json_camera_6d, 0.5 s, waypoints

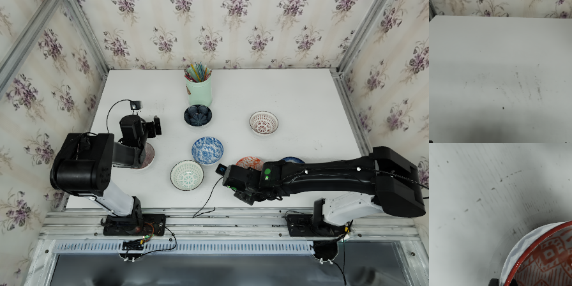R 97 143 807, -14 13 98, 48 -86 19, 5. L -277 -94 927, -11 -58 80, 99 -7 9, 90. Camera 818, -1 -52 -85
{"right": {"position": [0.097, 0.143, 0.807], "rotation": [-0.865, -0.499, -0.058, 0.482, -0.856, 0.186], "gripper": 0.005}, "left": {"position": [-0.277, -0.094, 0.927], "rotation": [-0.003, -0.809, -0.588, 0.994, -0.066, 0.085], "gripper": 0.090}}

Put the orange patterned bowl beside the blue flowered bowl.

{"right": {"position": [0.103, 0.147, 0.818], "rotation": [-0.874, -0.483, -0.043, 0.472, -0.868, 0.150], "gripper": 0.000}, "left": {"position": [-0.277, -0.094, 0.927], "rotation": [-0.003, -0.809, -0.588, 0.994, -0.066, 0.085], "gripper": 0.090}}
